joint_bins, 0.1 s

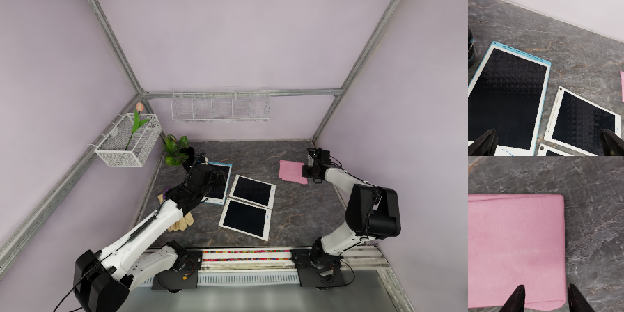R joints -9 98 61 -20 2 1, 413 -377 73, 53 -12 -84, -19 -98 2, 40. L joints -33 64 50 -24 -14 -35, 312 151 203, 75 -22 -62, 2 -94 34, 90. Camera -46 59 793, 63 0 -77, -1 -100 0

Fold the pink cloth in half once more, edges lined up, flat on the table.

128 127 127 129 128 128 113 128 128 128 128 128 128 255
